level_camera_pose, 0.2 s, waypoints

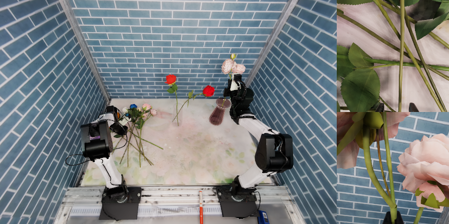R 375 500 676, 0 -14 99, 98 -18 -2, 4. L -301 831 520, 11 97 22, 88 1 -48, 26. Camera 876, 1 76 65, 100 -1 0
R594625419500486599598482498004 L425708380511597522588501452026

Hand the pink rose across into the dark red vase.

R593634424497497600599483502000 L426710381511597523588501452026
